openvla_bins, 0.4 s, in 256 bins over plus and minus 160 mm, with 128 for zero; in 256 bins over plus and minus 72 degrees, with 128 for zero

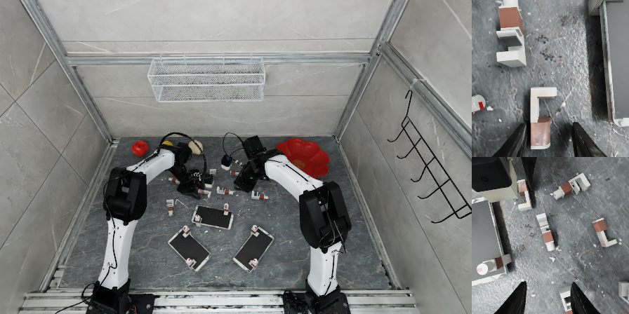R 15 103 921, -41 41 81, 45 -68 57, 44. L -154 150 1001, 46 68 58, -25 72 -65, 43. Camera 879, 0 -65 -76

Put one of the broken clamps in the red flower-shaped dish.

108 125 132 129 125 125 122 110 126 86 128 127 127 120
